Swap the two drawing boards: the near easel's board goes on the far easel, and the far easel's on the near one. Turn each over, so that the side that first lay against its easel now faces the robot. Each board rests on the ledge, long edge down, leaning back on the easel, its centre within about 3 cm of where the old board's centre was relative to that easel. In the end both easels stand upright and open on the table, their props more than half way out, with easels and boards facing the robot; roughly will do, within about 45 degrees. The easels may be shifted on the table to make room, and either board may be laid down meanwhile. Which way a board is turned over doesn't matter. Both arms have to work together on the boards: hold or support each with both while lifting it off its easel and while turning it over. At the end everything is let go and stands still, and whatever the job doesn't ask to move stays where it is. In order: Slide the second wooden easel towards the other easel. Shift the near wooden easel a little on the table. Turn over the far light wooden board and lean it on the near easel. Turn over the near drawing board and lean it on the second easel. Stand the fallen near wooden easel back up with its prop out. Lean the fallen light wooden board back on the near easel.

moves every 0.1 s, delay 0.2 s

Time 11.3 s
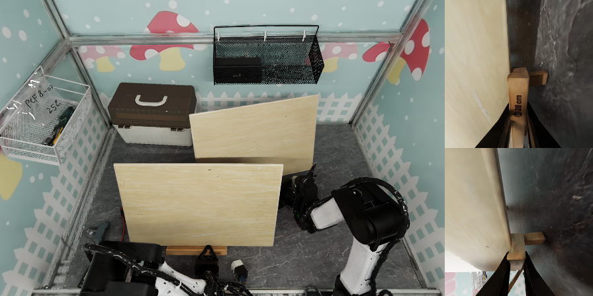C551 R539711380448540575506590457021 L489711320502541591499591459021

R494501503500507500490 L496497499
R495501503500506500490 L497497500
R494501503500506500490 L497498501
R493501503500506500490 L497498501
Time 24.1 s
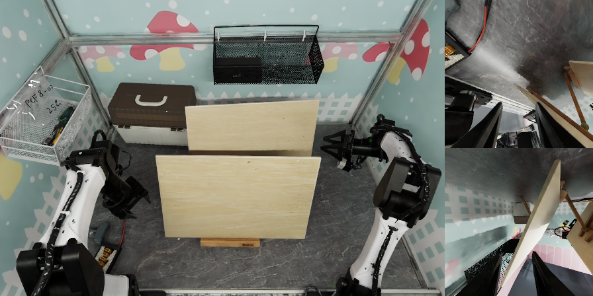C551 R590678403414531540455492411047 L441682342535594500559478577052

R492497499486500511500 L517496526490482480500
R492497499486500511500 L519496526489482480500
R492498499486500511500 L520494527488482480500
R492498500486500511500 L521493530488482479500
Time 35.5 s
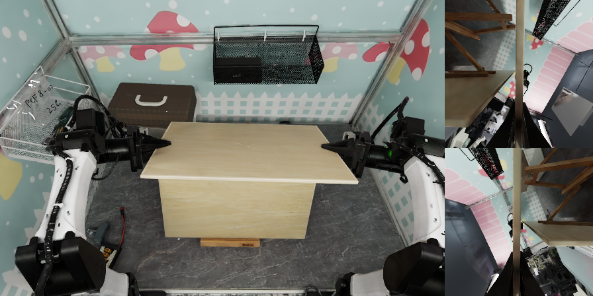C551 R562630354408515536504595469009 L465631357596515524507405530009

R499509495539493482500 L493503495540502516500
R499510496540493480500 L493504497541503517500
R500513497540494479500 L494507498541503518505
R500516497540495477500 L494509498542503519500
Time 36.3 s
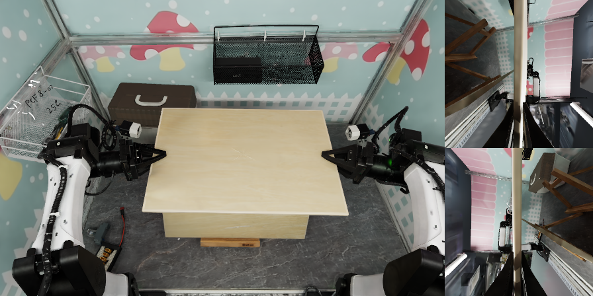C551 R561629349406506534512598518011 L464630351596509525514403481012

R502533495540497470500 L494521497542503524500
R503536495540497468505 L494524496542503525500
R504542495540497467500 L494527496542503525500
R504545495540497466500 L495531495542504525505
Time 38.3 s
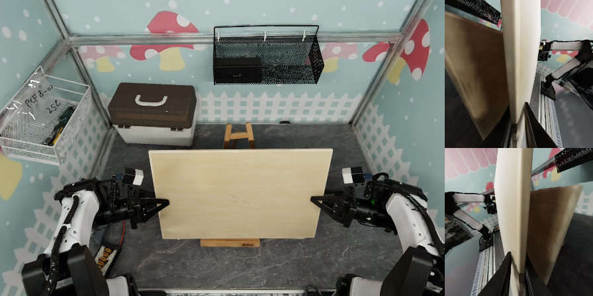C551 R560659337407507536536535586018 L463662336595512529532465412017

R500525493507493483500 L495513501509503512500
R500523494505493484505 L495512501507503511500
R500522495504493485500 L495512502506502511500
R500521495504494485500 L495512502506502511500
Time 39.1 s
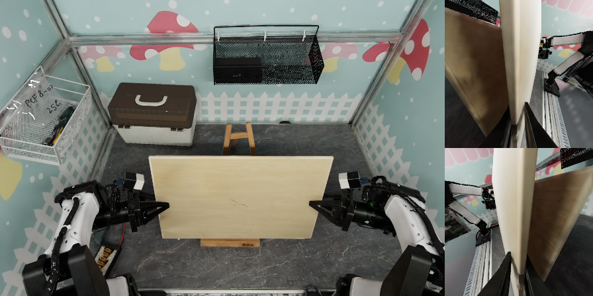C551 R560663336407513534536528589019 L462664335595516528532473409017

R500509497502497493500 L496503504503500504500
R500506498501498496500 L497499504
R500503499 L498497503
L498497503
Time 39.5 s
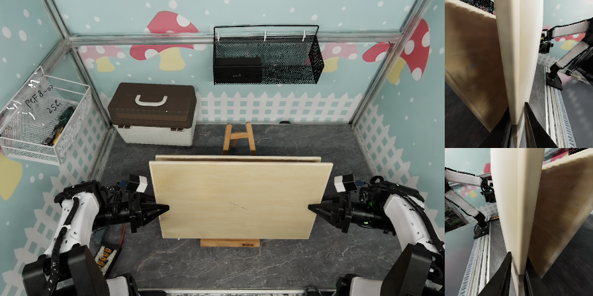C551 R560666335407519531535524591018 L462666336594520527531478408017

R501498500 L498497502
R501497501 L499497502498499498500
R501496501 L499497502498499497500
R500496501 L499497501497499497500
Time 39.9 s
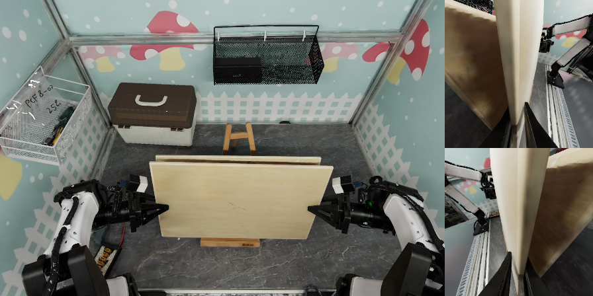C551 R560667335407520530534522591017 L462666336594521527531480407017

R500496501 L499498501497498497500
R500496501 L500498501497498497500
R500496501 L500498501498498497500
R500496501 L500498501498498497500
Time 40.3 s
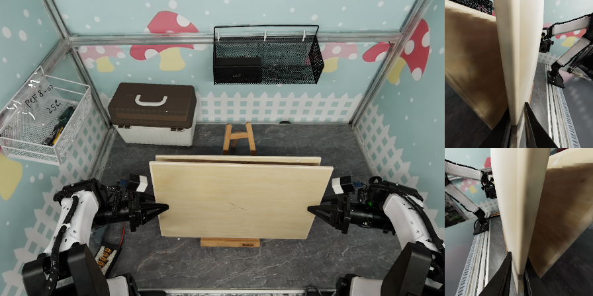C551 R560667335407520530534522591017 L461666336594521527531480407017

R500496501 L500498501498499497500
R500496501 L500498500498499497500
R500496501 L500498500498499498500
R500497501 L500498500498499498500
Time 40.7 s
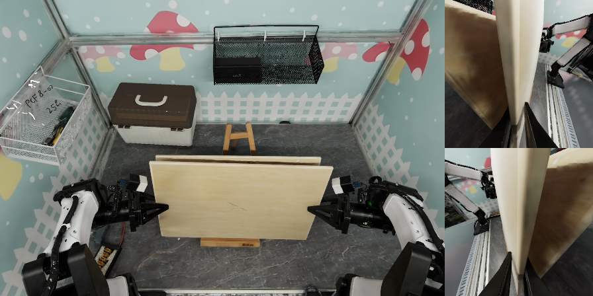C551 R559667335407520530534523591017 L461666336594521527531479407017

R500501504500499501500 L500505504498500497500
R500504507500498501500 L501510506499502497500
R500505508 L501511507499502497500
R501507506502498499505 L502511504501502497500
R502508505504498497500 L503510502503503498500
R502510504504497497500 L504510501504503498500
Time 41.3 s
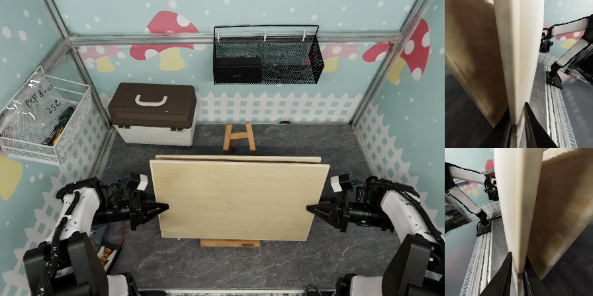C551 R559668336406519527532528591016 L461669338594521525530474408017

R502511504504497497500 L504511500504503498500
R502510503505498496500 L505508498505503499500
R502510501505498496505 L505507497505503499500
R502511498504498496500 L504506495505503500500
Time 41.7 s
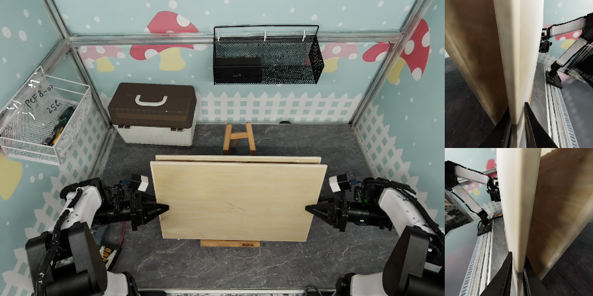C551 R559670337405519526530528591015 L461673338595520524529472408017

R502513497504498496500 L504507493504503500500
R502512497503498496500 L505506493504502500500
R502511497502498496500 L504505494503502500500
R502510497502499496500 L505503495503503500500
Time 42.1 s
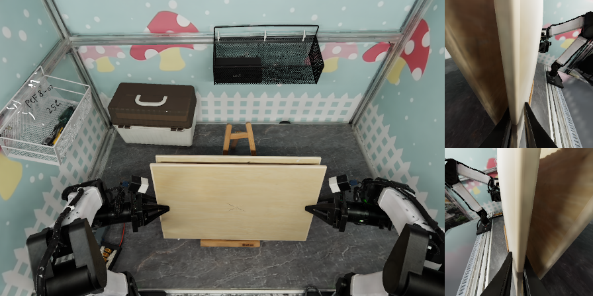C551 R559671336405519525530526592015 L461674338595519525529474408017

R502509497502499496500 L505501495503503501500
R502509497502499496500 L504501495502503501500
R502509498502499496500 L504501495502503501500
R502508498502499496500 L504501495502503500500
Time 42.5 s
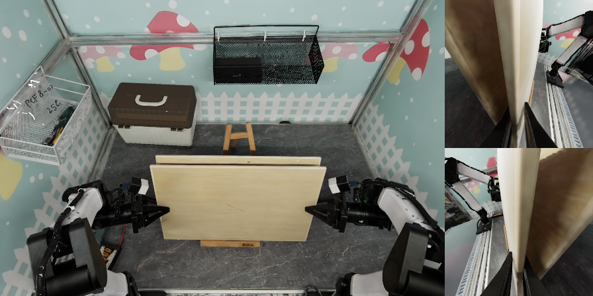C551 R559671336405519525530526592015 L461674338595518525529474408017

R502507499501499496500 L504501496
R501506499501499497500 L504500496
R501505499500499497500 L504500496
R501505499500499497500 L502500497
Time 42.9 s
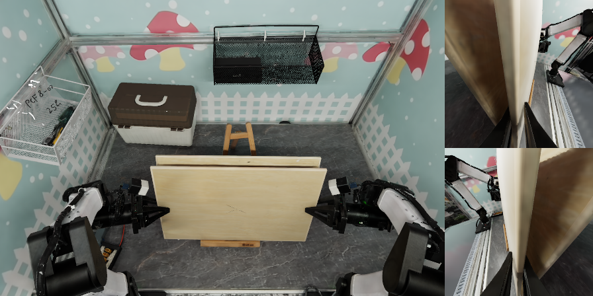C551 R559672336405519526530524592015 L461674338595518524528476407017

R501504499 L502501498
R500504498 L502501498
R500504498 L501501498
R500503499 L501501499
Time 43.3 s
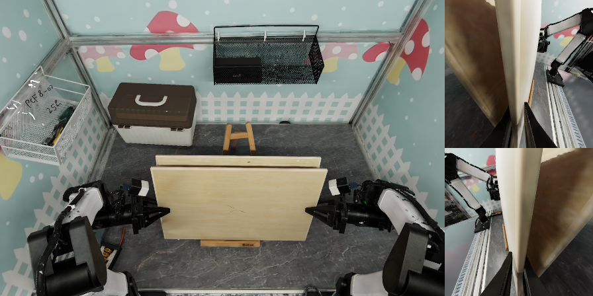C551 R559672336405519526530523592015 L461674337595518524528477407016

R500503499
R500503499
R499502499
R499502499
R500502499
R499502499
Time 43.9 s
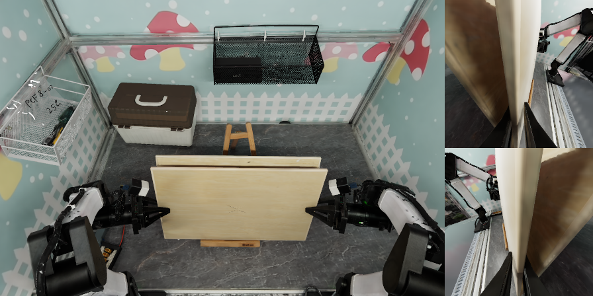C551 R560672336406520526531523592016 L461674337595518524528477407016

R499502499
R500502499499499499514 L501500499499500500514
R500501499 L500500499
R499497492505502500500 L499500492505498503500
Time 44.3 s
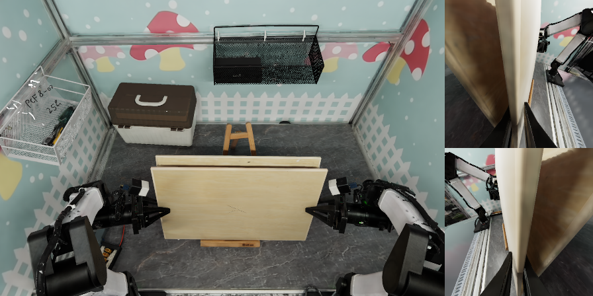C551 R560674336406522525530522593019 L462674337596517524527477407020

R498489487511505502491 L498499486511495505491
R498487482515507502495 L498498482516495507495
R497484483516507502495 L497497483517495508494
R504486490511509500505 L496500493513496506500
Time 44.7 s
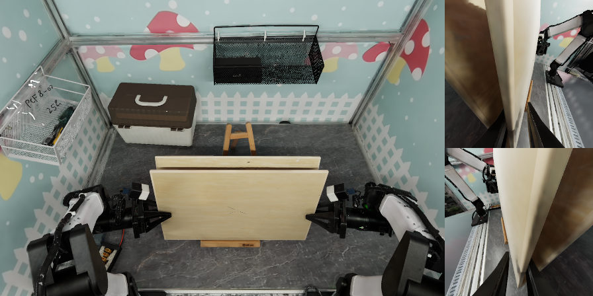C551 R560675332408527528533513594022 L463673332595517527530482406022

R511486497506511498505 L496502498508498505500
R517487500502514496500 L497502501505499504500
R518489499499515495500 L496502503505499504500
R518488498497516495500 L496502503505499504500
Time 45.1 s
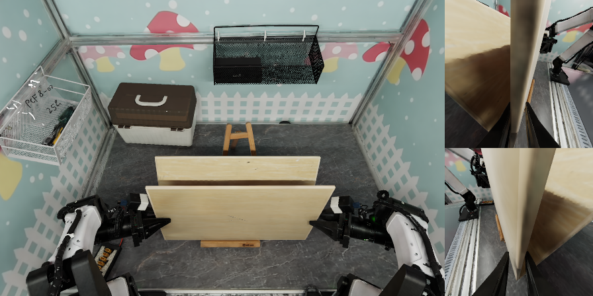C551 R564675329414531541543500590026 L462673330594517531533489406020

R518487498495517496500 L496502503505499504500
R515487498495515498500 L497502502504500503500
R512486498496514499500 L498502502502500503500
R505492505493506507510 L499502501
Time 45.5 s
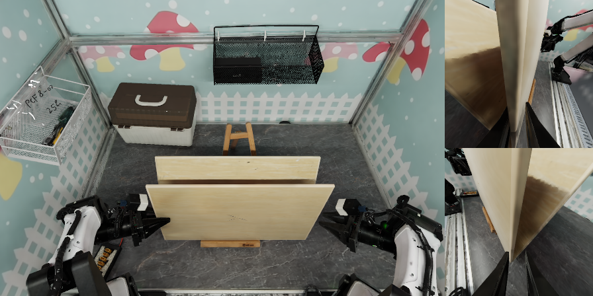C551 R571675329427542554558494582026 L462673330593517532534493406020

R500495512491500514510 L499502501
R498499519489495519505
R498501523490493521500
R497499526492493520500
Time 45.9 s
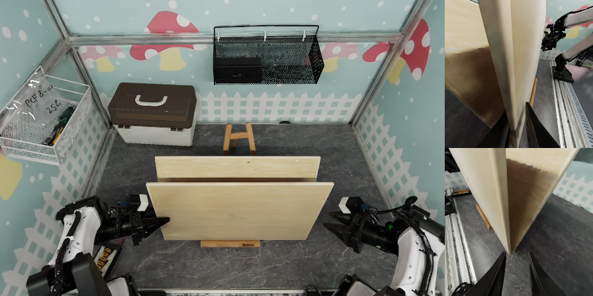C551 R574678330427545551560507580035 L462673331593518532534495406020

R497496527494494520500
R497493527497496519500
R497492525497497519500
R485487519501496518500
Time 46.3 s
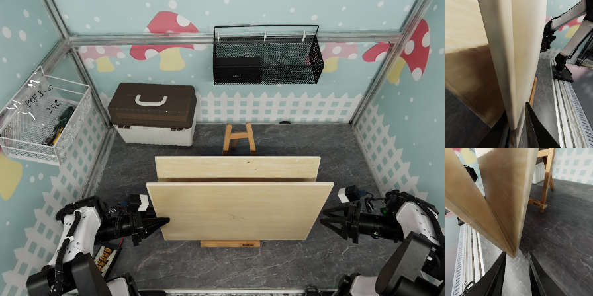C551 R574684336416540536549530582035 L462673331593519532534494406020

R473483515503494518500
R463481511504492519495
R461482512503492520495
R470484513502496518494
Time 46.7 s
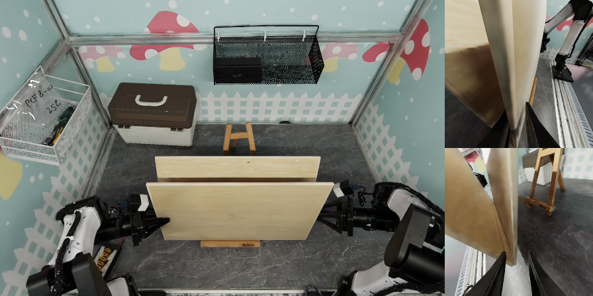C551 R566685338407530523534537587032 L462673331593519532534494406020

R479483513502500515500
R490482513503504512490
R494483512501505511490
R497484511500505510493
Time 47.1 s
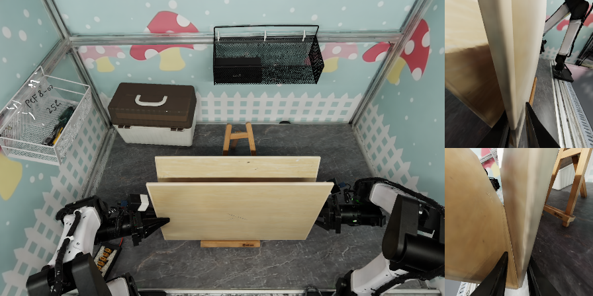C551 R560685339404524517525538589025 L462673331593519532534494406020

R496485509499504510500
R496485509499504509500
R496484508499504509500
R498485508499504508500
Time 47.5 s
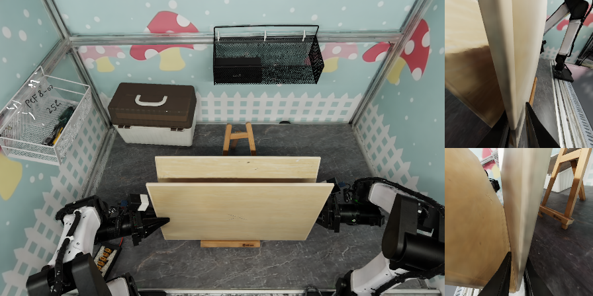C551 R560685339404522518525537589018 L461673331593519532534494406020

R499487507499504507500 L500501506495500499500
R499492504499503505500 L500502513489500499500
R499495502500502503500 L500503518486500500500
L500505520485500500500
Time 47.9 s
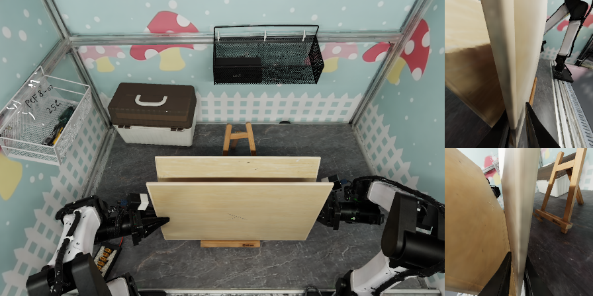C551 R559682341404516521526540588018 L461673333593520531534489406020

L484505515489493504507
L469505509493487507507
R500502498 L460504504496485509500
R500502498 L462504498496488510500
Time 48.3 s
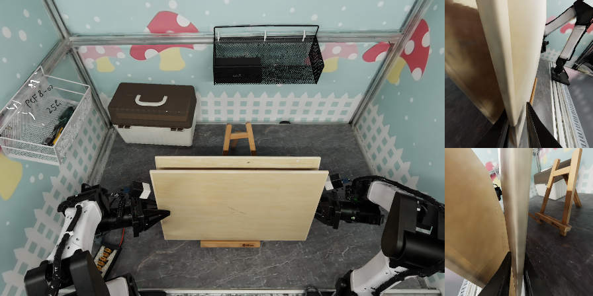C551 R559681342403515522526540588018 L458673337590526535540482410027

R500502498 L479499505495494502500
R500502498 L492494511495497496500
R500502499 L500491516495499492500
R500502498 L501491516496498491500
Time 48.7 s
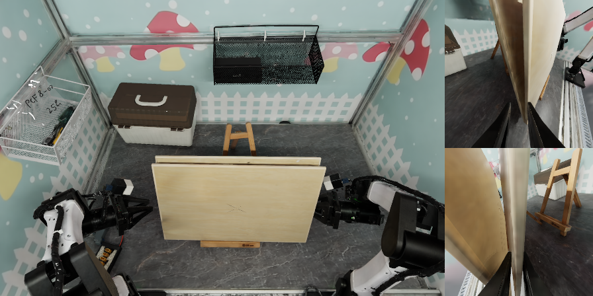C551 R559681342403515522526540588018 L448673340584532545552481416027

R500502498 L500490517498498490500
R500501499 L500490516499498490500
R500501499 L500490515499498491500
R500501499 L500490514500498492500
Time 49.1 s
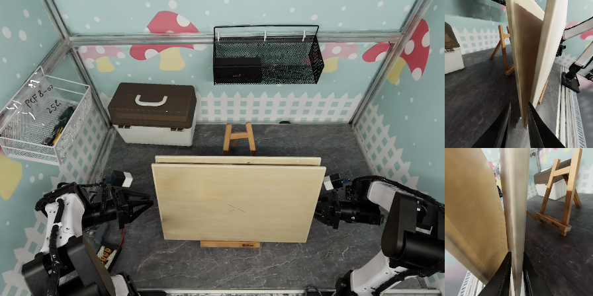C551 R559681342403515522526540588018 L448671343585528544551473418027

R500501499 L500491513500499493500
R500501499 L500492513500499493500
L500492513500499493500
L500493510501499494500
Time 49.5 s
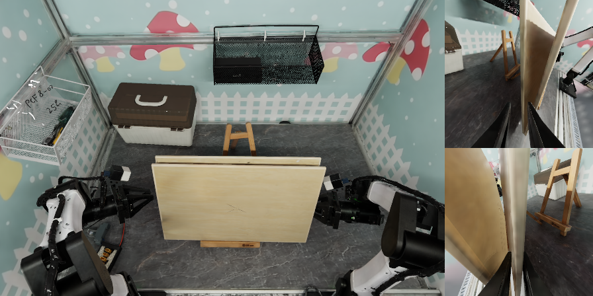C551 R559681342403515522526540588018 L448669347586525544550468420027

L499494508502499495500
L499496506502500496500
L500497505503500497500
L500497504503500498500
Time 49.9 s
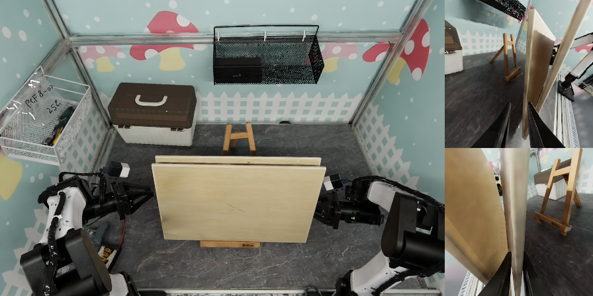C551 R559681342403515522526540588018 L448668348587523544550466420027

L501497503503500498500
L501498502
L500499502
hold
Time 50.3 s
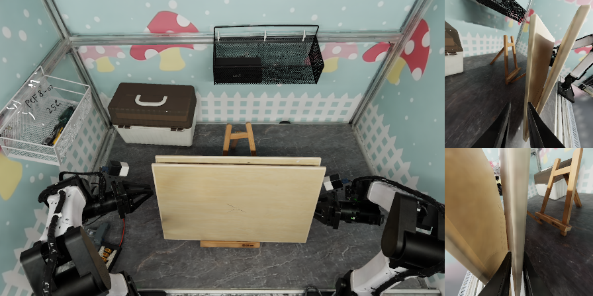C551 R559681342403515521526539588018 L448667349587521545549466420027

hold
hold
hold
hold
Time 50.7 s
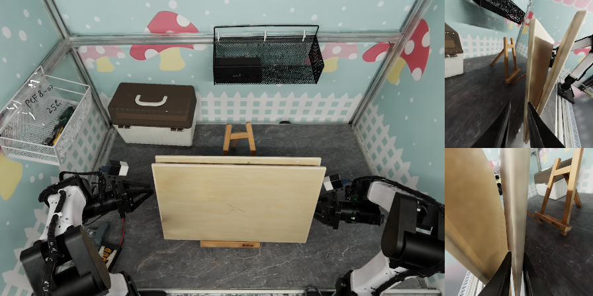C551 R559681342403515521526539588018 L448667349587520545549466420027

L512501500499506500500
L521502500498511499500
L521501501498511499500
L517500502499509499495
L515498500499508499495
L514498500499508499500
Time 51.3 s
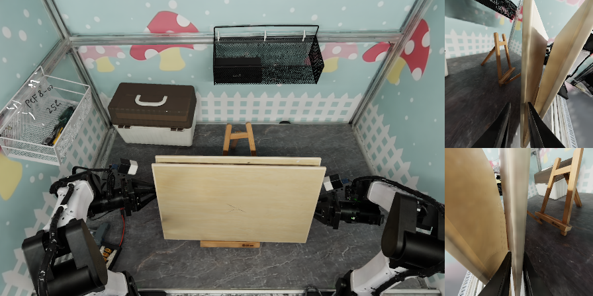C551 R559681342403515521526539588018 L454668349592520534539464415025

L513498500498507499500
L510498500498506499500
L510498499498505499500
L509498499498505499500
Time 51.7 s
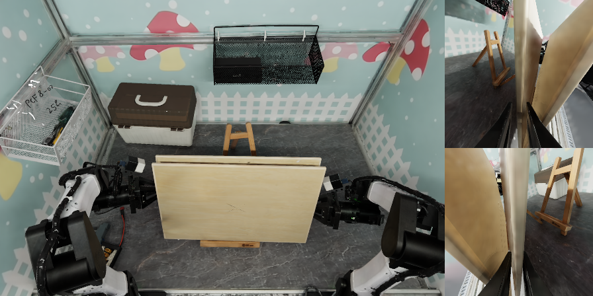C551 R559681341403516521526540588018 L459668350595519526531464412022

L511499498497505499500
L509499498497505499500
L506499498497503499500
L503498498497502499500
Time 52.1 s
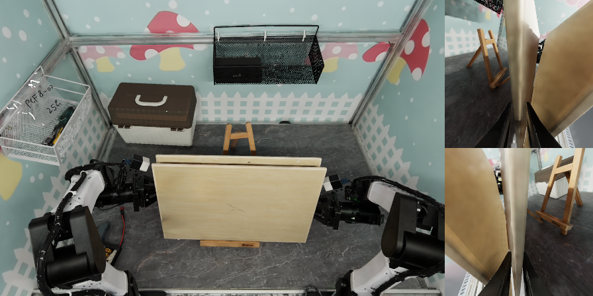C551 R559682341404516521526539588018 L462668350596518521527464411022

R500499501500500501495 L502498497498501499495
R500499501500500501495 L502498497497501499495
R500499501500500500492 L502499498498500500490
R500499501500500500493 L501499499498500500491
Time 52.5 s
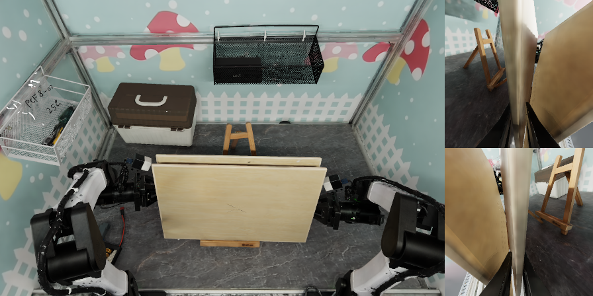C551 R559681341403516521525540588014 L462668350596518520525463411018

R500500501500500500495 L501500499499500500492
R500500501500500500495 L501500499500500501495
R500500501500500500505 L501500499500500501495
L501500499500500501505
